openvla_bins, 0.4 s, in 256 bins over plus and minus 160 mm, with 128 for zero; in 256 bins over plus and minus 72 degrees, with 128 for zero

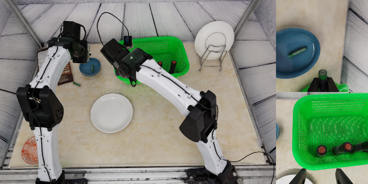R -34 -112 753, 3 -20 98, 100 -1 -3, 44. L -259 -190 880, 6 -9 99, 5 -99 -9, 9. Camera 800, -1 -49 -87

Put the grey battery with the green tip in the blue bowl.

128 128 128 128 128 128 130 127 155 170 117 127 128 0
